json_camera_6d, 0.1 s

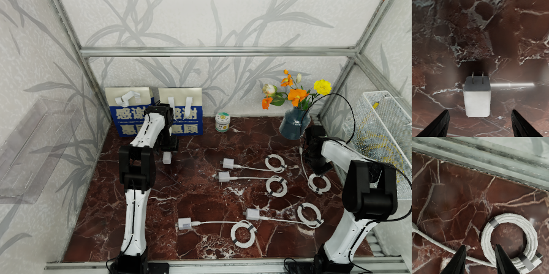R 484 134 950, 43 44 79, 33 74 -59, 35. L -177 73 997, 0 65 76, 100 -1 1, 71. Camera 875, 1 -63 -77
{"right": {"position": [0.484, 0.134, 0.950], "rotation": [0.843, -0.510, -0.174, 0.325, 0.739, -0.590], "gripper": 0.035}, "left": {"position": [-0.177, 0.073, 0.997], "rotation": [-0.013, -0.762, 0.647, 1.000, -0.007, 0.012], "gripper": 0.071}}

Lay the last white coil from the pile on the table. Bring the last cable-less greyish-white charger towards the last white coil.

{"right": {"position": [0.485, 0.142, 0.949], "rotation": [0.839, -0.519, -0.167, 0.325, 0.721, -0.612], "gripper": 0.036}, "left": {"position": [-0.176, 0.073, 0.997], "rotation": [-0.010, -0.763, 0.646, 1.000, -0.005, 0.010], "gripper": 0.072}}
